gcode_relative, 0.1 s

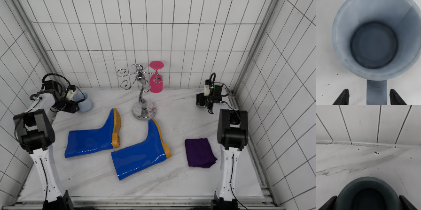R 628 -338 71, 81 8 -58, 10 -100 -1, 75. L 543 433 65, 46 -12 -88, -26 -97 -1, 51. Camera -136 -57 886, 65 0 -76, 0 -100 0

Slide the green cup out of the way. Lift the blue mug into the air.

T1 G91 G1 X0.0 Y0.0 Z0.0 A0.0 B0.0 C0.0 S59.8
T2 G91 G1 X0.3 Y0.0 Z0.6 A0.1 B-0.1 C0.1 S51.7
